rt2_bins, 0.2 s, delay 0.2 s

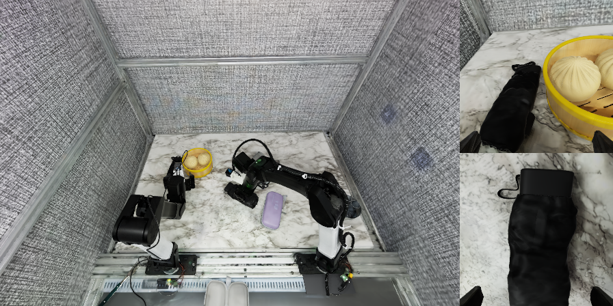R 288 -2 81, 11 20 -97, 86 -51 -1, 90. L 380 317 84, 91 20 -35, 16 -98 -14, 92. Camera -144 50 885, 64 2 -77, 0 -100 -2

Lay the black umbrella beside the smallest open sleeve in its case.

0 128 130 120 128 129 128 6 128 128 128 128 128 128 0
